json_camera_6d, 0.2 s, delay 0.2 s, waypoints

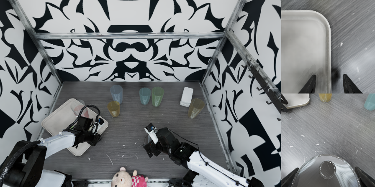R 56 251 816, -48 5 88, 73 -53 43, 90. L -265 264 933, 24 28 93, 82 46 -35, 44. Camera 919, 1 -63 -78
{"right": {"position": [0.056, 0.251, 0.816], "rotation": [-0.481, -0.849, -0.216, 0.735, -0.525, 0.429], "gripper": 0.090}, "left": {"position": [-0.265, 0.264, 0.933], "rotation": [0.526, -0.842, 0.122, 0.817, 0.460, -0.348], "gripper": 0.044}}

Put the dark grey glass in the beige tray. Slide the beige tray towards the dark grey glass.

{"right": {"position": [0.058, 0.254, 0.814], "rotation": [-0.486, -0.848, -0.211, 0.732, -0.527, 0.431], "gripper": 0.060}, "left": {"position": [-0.264, 0.265, 0.934], "rotation": [0.522, -0.843, 0.129, 0.820, 0.453, -0.350], "gripper": 0.000}}
